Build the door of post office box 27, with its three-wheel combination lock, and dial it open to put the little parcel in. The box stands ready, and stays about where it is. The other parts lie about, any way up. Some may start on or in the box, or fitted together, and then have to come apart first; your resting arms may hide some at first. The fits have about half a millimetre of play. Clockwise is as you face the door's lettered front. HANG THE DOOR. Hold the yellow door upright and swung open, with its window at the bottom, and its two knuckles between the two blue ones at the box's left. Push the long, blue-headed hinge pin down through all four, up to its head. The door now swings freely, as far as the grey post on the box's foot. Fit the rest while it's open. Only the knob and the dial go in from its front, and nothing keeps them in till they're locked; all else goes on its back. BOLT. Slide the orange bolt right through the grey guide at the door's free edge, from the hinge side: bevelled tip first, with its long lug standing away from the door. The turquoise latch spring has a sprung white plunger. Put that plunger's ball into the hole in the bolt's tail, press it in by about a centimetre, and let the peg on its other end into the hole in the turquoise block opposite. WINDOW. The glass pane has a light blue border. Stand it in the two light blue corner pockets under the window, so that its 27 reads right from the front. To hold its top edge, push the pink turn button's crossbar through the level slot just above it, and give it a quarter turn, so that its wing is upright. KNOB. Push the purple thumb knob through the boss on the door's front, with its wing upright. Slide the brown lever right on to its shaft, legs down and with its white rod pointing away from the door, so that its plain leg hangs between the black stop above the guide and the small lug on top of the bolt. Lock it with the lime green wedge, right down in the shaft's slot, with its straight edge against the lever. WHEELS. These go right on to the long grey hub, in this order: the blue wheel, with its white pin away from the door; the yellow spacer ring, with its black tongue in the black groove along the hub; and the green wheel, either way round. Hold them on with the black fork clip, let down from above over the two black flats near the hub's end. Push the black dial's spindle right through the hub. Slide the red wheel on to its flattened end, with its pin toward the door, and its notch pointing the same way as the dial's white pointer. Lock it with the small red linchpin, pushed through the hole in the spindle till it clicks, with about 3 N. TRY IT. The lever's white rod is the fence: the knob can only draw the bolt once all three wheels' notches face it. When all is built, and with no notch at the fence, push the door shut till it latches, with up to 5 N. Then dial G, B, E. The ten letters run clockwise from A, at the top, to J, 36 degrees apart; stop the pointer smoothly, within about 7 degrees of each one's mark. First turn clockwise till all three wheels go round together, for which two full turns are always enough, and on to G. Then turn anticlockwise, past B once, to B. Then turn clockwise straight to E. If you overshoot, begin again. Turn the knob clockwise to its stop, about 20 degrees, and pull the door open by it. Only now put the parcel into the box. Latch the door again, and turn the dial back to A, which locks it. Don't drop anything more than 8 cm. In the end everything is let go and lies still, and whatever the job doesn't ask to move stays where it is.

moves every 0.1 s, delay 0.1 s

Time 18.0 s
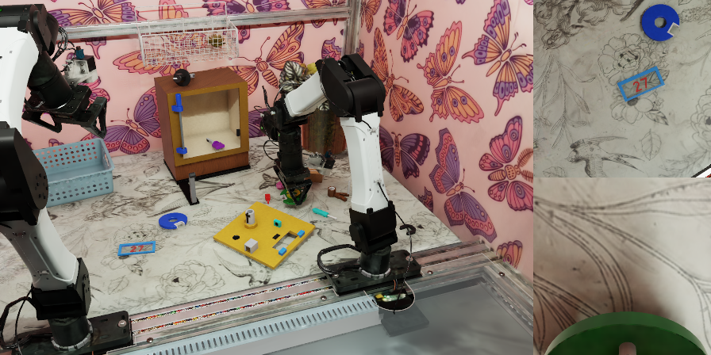C531 R518674518507600503530501405072 L412597456513589543596500473094

R505514499
R505513498498501498490
R505513497497501498490
R505513497497501498490
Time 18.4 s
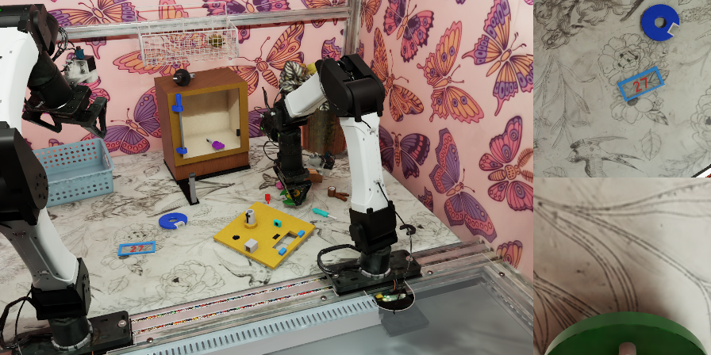C531 R518674519506600504530502405072 L412597456513589543596500473094

R505513497497501499490
R505511497
R503506498
hold
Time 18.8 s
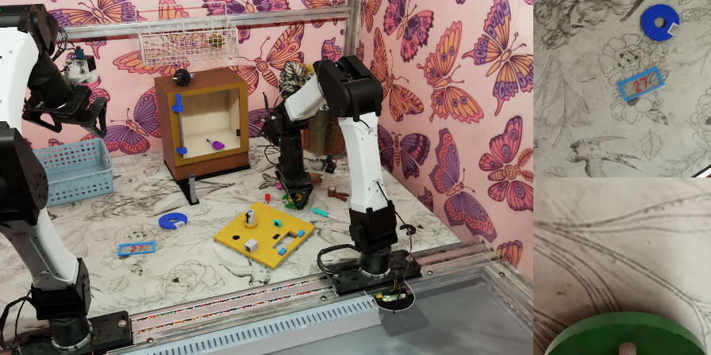C531 R519677518508600501529499404072 L412597456513589543596500473094

hold
hold
hold
hold
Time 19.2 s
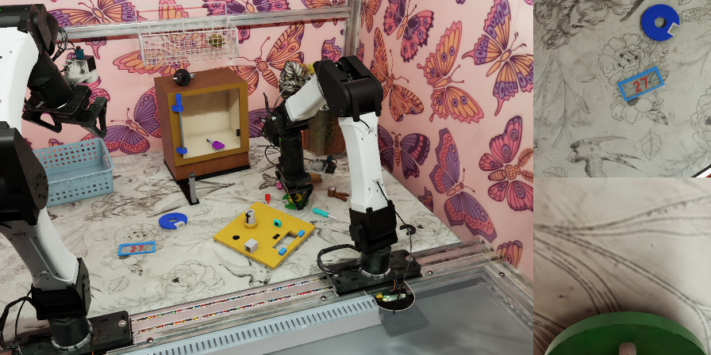C531 R519677518508600502529500404072 L412597456513589543596500473094

R499500499499500500514 L502501505502499501460
R499500499500500500514 L503502511503497501460
R499500499500500500513 L509505523508494502460
L511509534511491502471
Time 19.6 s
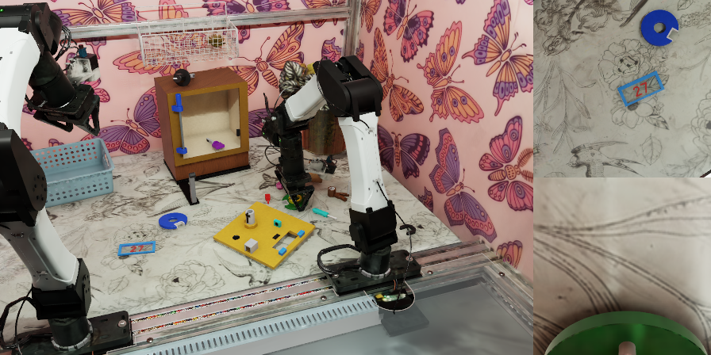C531 R519677518508600502529499404084 L414597458512588546596501472051

R500498499 L515511543515488501480
R500497499 L514507549518485501494
R500496500 L512503548519484500500
R499492499 L512500549521483499500
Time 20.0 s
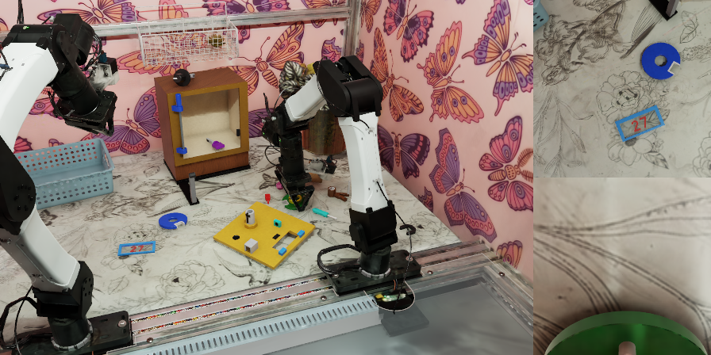C531 R519677518508600502529499404084 L421602467509583555597505477027

R498487499 L511499550522483499500
R498484499 L511498547521484499500
R497476500501498500500 L512497549522484499500
R497470500503497500500 L513499551522483499500
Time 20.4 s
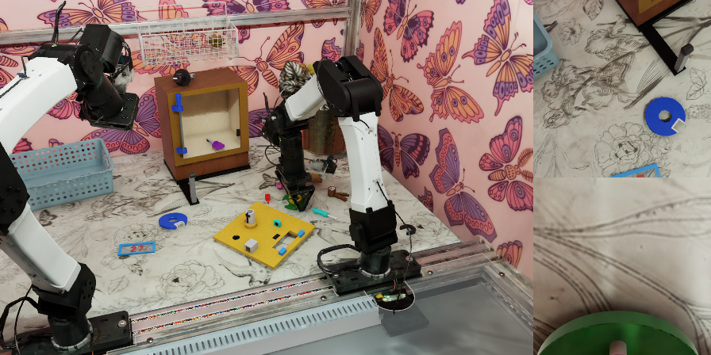C531 R520677517509600500529498404084 L427604479502573569599508488027

R496467499504496501500 L513502549520484500500
R497464496506493500460 L513503549520484500500
R499463494508490499460 L512500549521484500500
R500465493509489499473 L511499545521485499500
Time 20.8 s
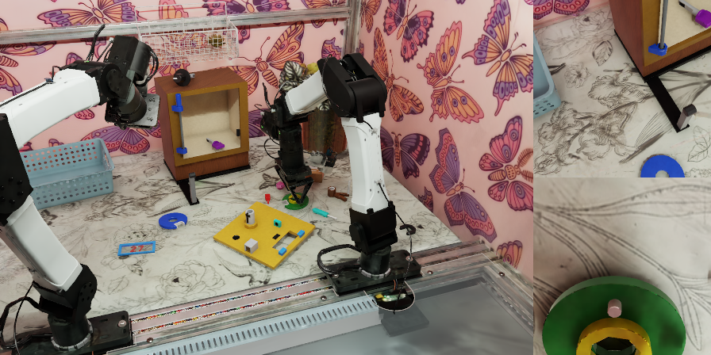C531 R518669516508600503533501405046 L434606493493558581599510501027

R503468490510487498494 L512500545521485499500
R507473486511485496500 L513500545522485499500
R507477486511485496500 L513499542521486499500
R507476487512484496500 L514501542521486499500
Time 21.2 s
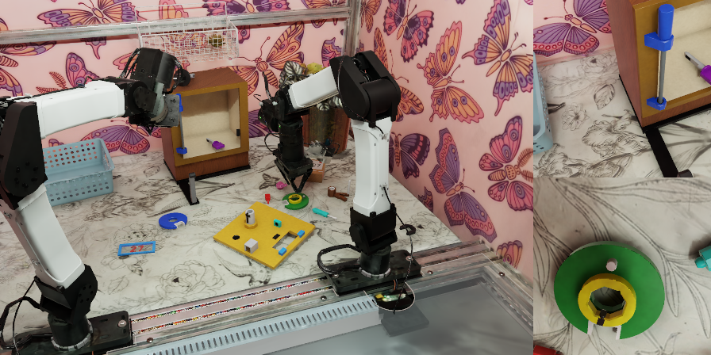C531 R518662512507599512543508410040 L440608504485546588599510511027

R506476490514484496500 L513500542522485499500
R506478492514485497500 L512500538520486499500
R506477492516484497500 L511501538519486499500
R507477491517483497500 L509498540520486499500
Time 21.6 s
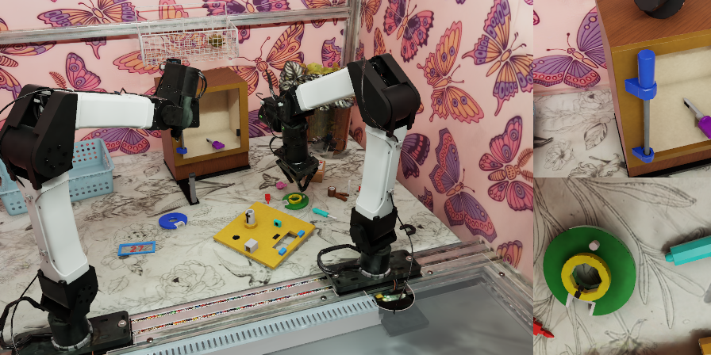C531 R520657506507597522556514418040 L446611516476531592597508523027

R506480494515485497500 L506492533518489499500
R507480494517484497500 L501491531516490499500
R508481494518483496500 L496490528514491499500
R510481490521481496500 L494490526511493499500
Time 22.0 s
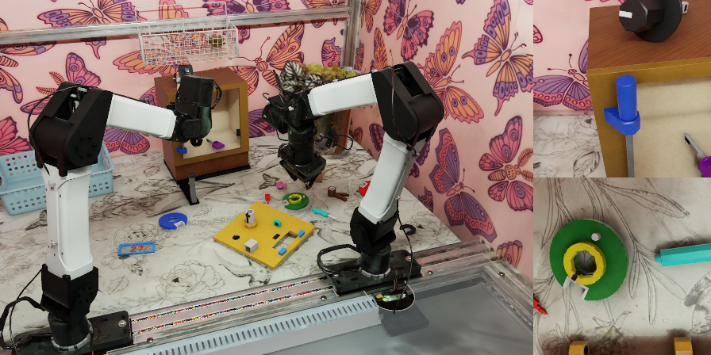C531 R522653501505594535568522430040 L449613526468519593595504531027

R511480490522480496500 L493495521507495499500
R512482492523481496500 L491498513504496500500
R512484494524481495500 L491498509502497500500
R511487496525482495500 L493500506501497501500
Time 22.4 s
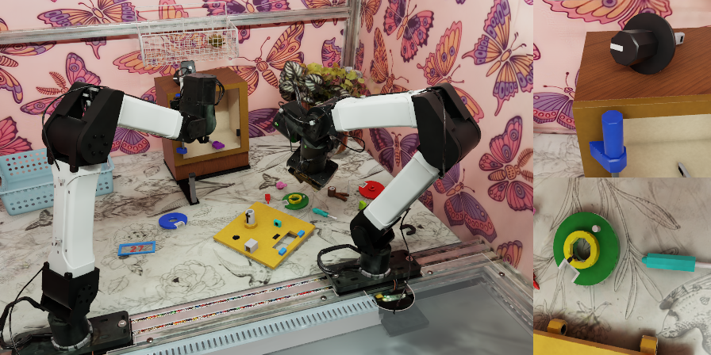C531 R526650495499586550582530450040 L450611531466513593594501534027

R511489497525482495500 L494502505
R509490499525484495500 L494503505
R507491500524485496500 L494504505
R499488501518489496500 L495504504
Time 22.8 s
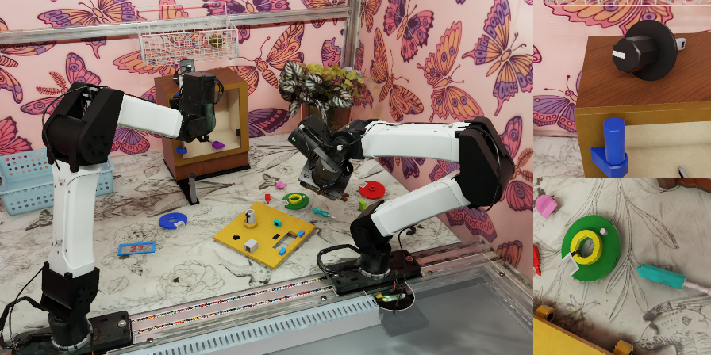C531 R531650490490573568591534477040 L449611532466513593594501535027

R494485502513493497500 L496503503
R483479503505499497500 L498501501
R476475503499504497500
R468473503495508497500
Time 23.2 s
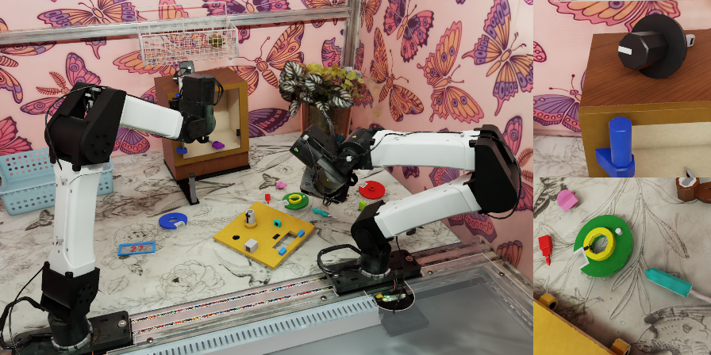C531 R528649488489571570595528485040 L448612532464513592593502536027

R465475502494511498500
R469482501495513499500
R472486500496513499500
R476490499498512499500
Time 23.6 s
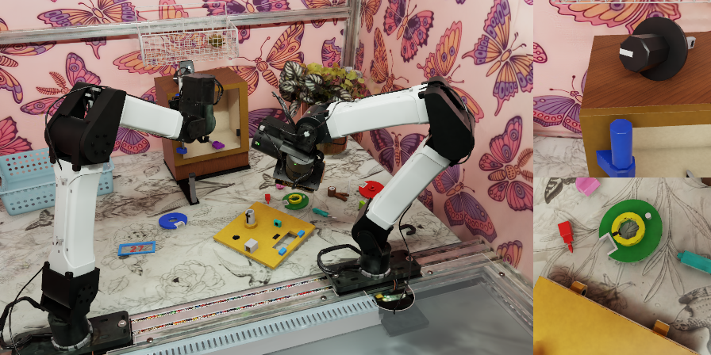C531 R516646488500578562595519477040 L448612532464512592593501536027

R478491498499511499500
R480494497500509499500
R482494498500509499500
R483495498501508499500
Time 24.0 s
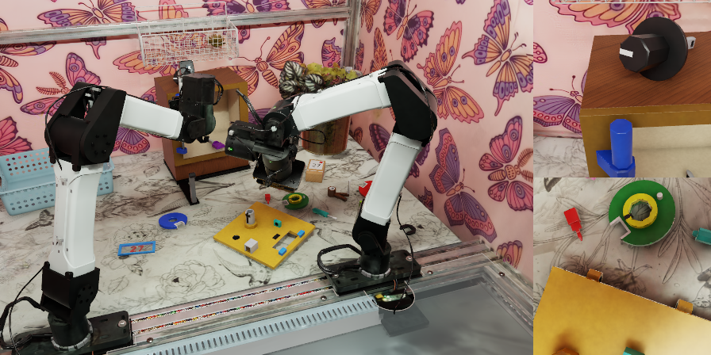C531 R508646487509581558594513468040 L448612532464512592593501536027

R482496498501507498500
R483497497502506498500
R483498497502506497500
R490496499502505499500
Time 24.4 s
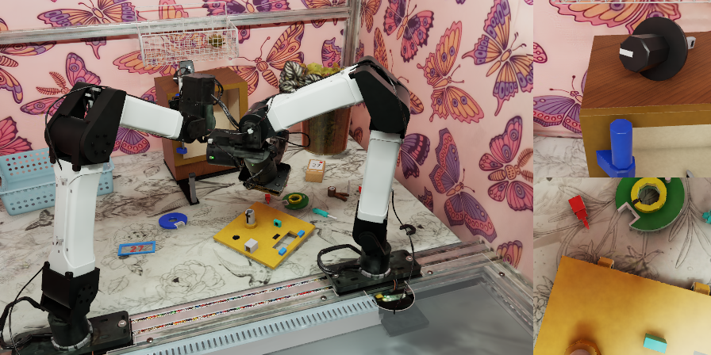C531 R502648486515581556592509462040 L448612532464512592593501536027

R495493500503504500500
R501491501503502501500
R500491501
R499491502
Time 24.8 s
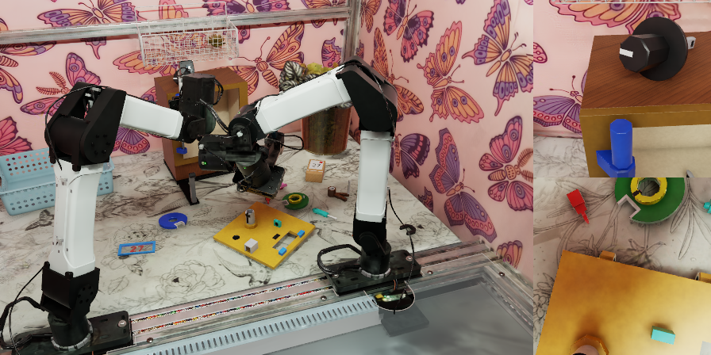C531 R500649485518581555591508459040 L448612532464512592593501536027

R499491502
R499491502
R499493502
R500495502
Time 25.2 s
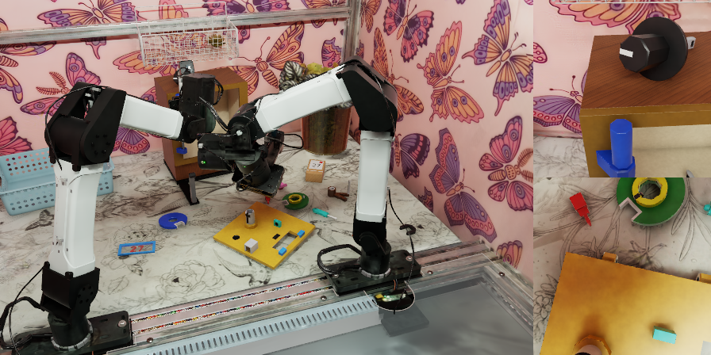C531 R500648486518581556591508459040 L448612532464512592593501536027

R500497501
R500498501
hold
hold
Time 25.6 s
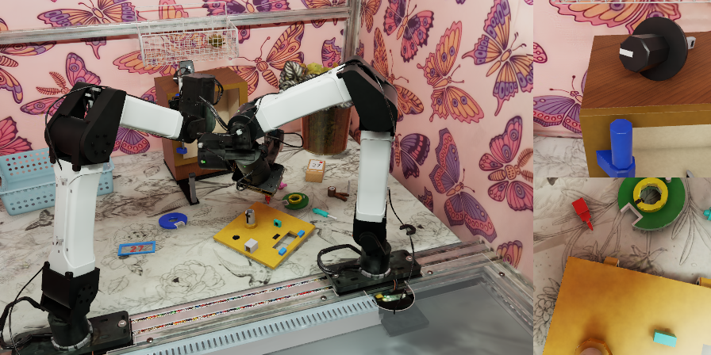C531 R500647486518580557591509459040 L448612532464512592593501536027

hold
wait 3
L499500503
L497500506500501499500
L494500511
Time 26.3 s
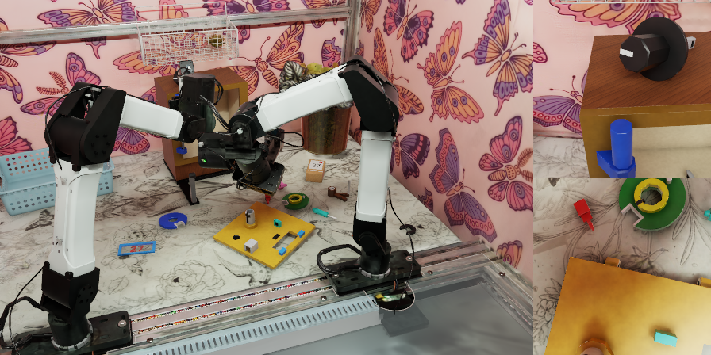C531 R500647486518580557591509459040 L448611533464512592593501536027

L493501516
L494504518
L497507517
L499508514
